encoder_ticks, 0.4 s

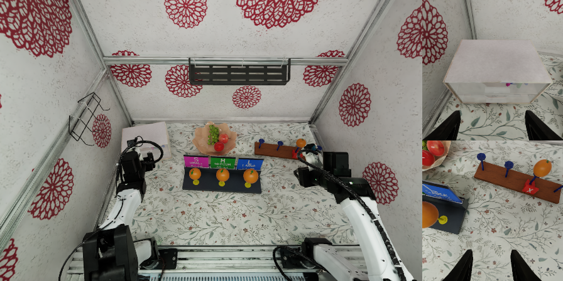R joints -2 56 57 -54 -8 -8, 268 -291 220, 63 11 -77, 17 -99 0, 43. L joints 11 70 35 9 -3 -1, 374 384 181, 88 22 -43, 24 -97 0, 73. Camera -115 75 894, 63 -1 -78, 0 -100 0
2023,2689,2699,1435,1959,1952,43,2168,2848,2449,2151,2016,2032,73

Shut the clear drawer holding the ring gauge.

2023,2689,2699,1435,1959,1952,44,2167,2832,2429,2147,2016,2029,74
